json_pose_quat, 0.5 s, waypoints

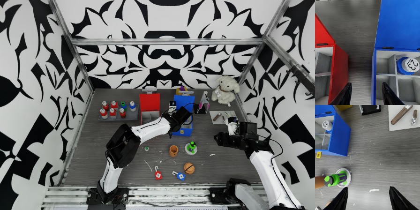R 251 -284 141, 56 23 -79, 3 -97 -26, 62. L 388 -22 116, 68 0 -73, -3 -100 -2, 45. Camera -128 72 892, 63 -1 -78, -1 -100 1
{"right": {"position": [0.251, -0.284, 0.141], "rotation": [0.128, -0.947, 0.024, -0.294], "gripper": 0.062}, "left": {"position": [0.388, -0.022, 0.116], "rotation": [0.004, -0.930, 0.016, -0.367], "gripper": 0.045}}

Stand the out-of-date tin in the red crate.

{"left": {"position": [0.425, 0.181, 0.124], "rotation": [0.037, -0.919, -0.090, -0.383], "gripper": 0.046}}
